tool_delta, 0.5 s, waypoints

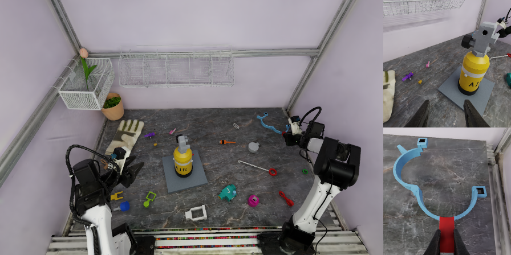R 517 824 622, -13 65 75, 99 1 16, 18. L -209 648 359, 57 30 77, 80 0 -59, 41. Camera 878, 0 77 63, 100 0 0

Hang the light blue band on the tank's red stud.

R577397406532506468482 L500500500500500500499
